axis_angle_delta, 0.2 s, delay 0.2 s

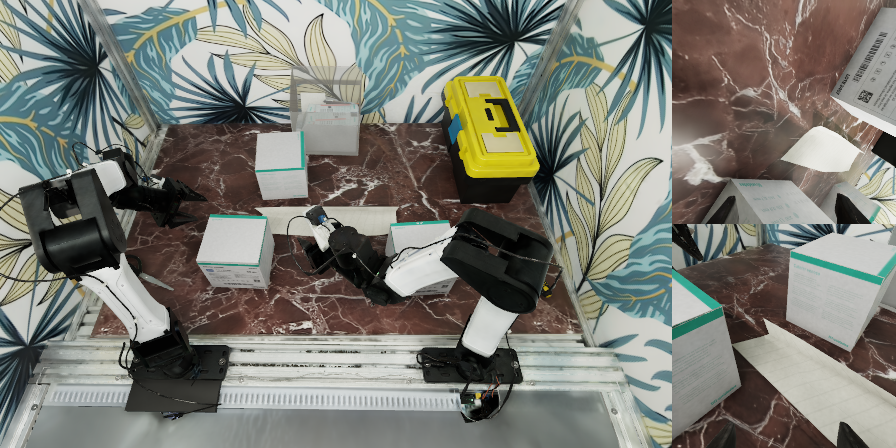R 262 36 108, 72 61 -34, 66 -75 4, 56. L 348 323 90, 34 -60 -72, 53 -51 68, 55. Camera -200 -34 832, 56 2 -83, 1 -100 -1

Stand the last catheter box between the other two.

right position: 5.5 -1.7 -0.1; rotation: 0.61 0.73 -0.32 45.6; gripper: 5.5
left position: 4.2 -1.4 -0.5; rotation: 0.35 -0.50 -0.79 38.2; gripper: 5.5
